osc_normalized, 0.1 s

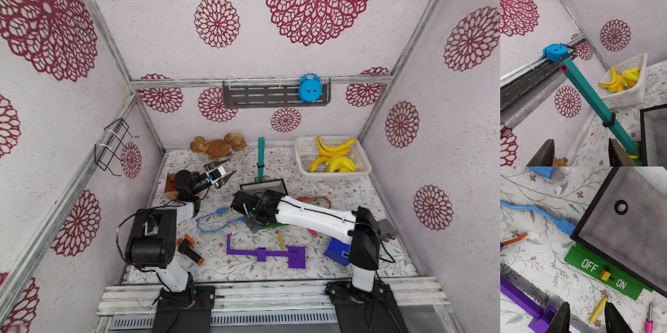R 235 45 146, 38 7 -92, 63 -75 20, 30. L 401 142 262, 51 -86 11, -65 -47 -60, 48. Camera -121 67 881, 64 -1 -77, -3 -100 -2

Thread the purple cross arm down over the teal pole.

[-0.088, 0.049, -0.060, -0.119, -0.002, 0.102, 0.31, -0.003, 0.016, 0.006, 0.038, -0.057, -0.058, -0.04]
